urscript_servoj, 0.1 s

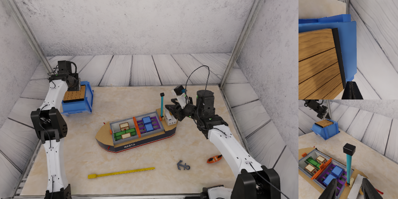R joints 9 73 55 -7 -35 -17, 368 -155 261, 66 67 -35, 72 -69 2, 43. L joints 6 141 139 -44 0 -87, 634 379 155, 68 8 -73, 73 2 69, 0. Camera -136 -49 865, 66 -1 -75, -2 -100 -1
servoj([0.1504, 1.2710, 0.9547, -0.1284, -0.6041, -0.2935]) # right
rq_move(137) # right
servoj([0.1116, 2.4668, 2.4214, -0.7716, -0.0027, -1.5157]) # left
rq_move(255) # left

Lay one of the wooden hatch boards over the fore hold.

servoj([0.1312, 2.4981, 2.4641, -0.7158, 0.0124, -1.5497]) # left
